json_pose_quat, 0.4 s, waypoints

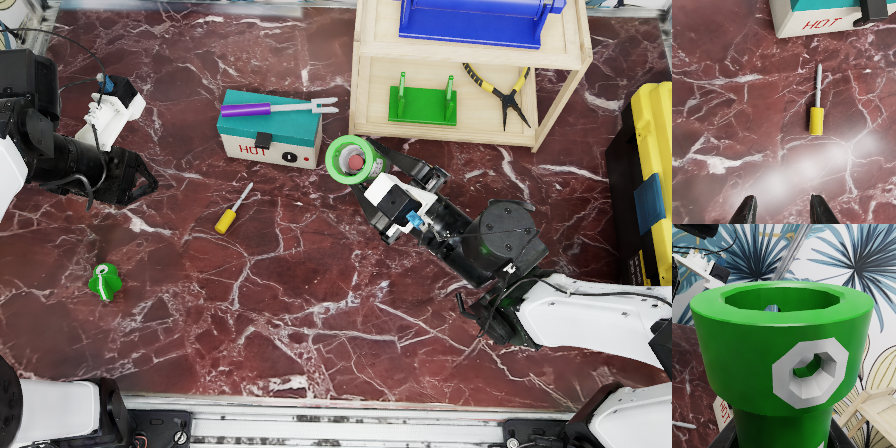R 293 -8 229, 63 76 12, 63 -60 50, 40. L 304 278 145, 28 -37 -89, -33 -90 27, 32. Camera -49 19 822, 41 0 -91, 2 -100 1
{"right": {"position": [0.293, -0.008, 0.229], "rotation": [0.130, -0.506, -0.430, -0.737], "gripper": 0.040}, "left": {"position": [0.304, 0.278, 0.145], "rotation": [0.166, 0.961, -0.143, 0.170], "gripper": 0.032}}

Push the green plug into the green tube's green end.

{"right": {"position": [0.293, -0.009, 0.230], "rotation": [0.130, -0.505, -0.429, -0.738], "gripper": 0.000}, "left": {"position": [0.202, 0.332, 0.098], "rotation": [0.012, 0.989, 0.088, 0.116], "gripper": 0.033}}
